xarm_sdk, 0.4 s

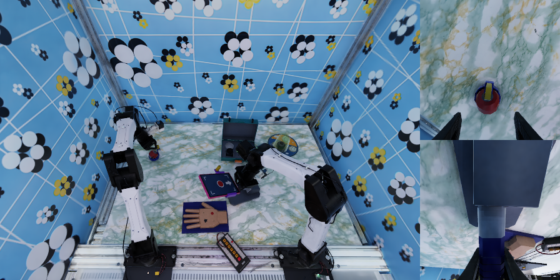R 267 -60 84, -14 31 -94, -92 -39 1, 25. L 488 374 115, 23 -24 -94, -77 -63 -3, 60. Camera -119 67 883, 64 0 -77, 1 -100 0
right.set_servo_cartesian([266.6, -60.5, 84.1, 179.3, 19.8, -67.5])
right.set_gripper_position(230)
left.set_servo_cartesian([488.4, 374.1, 114.8, -178.3, -19.3, -51.2])
left.set_gripper_position(550)

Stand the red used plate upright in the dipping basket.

right.set_gripper_position(0)
left.set_servo_cartesian([478.3, 388.7, 105.5, -180.7, -17.3, -51.5])
left.set_gripper_position(560)
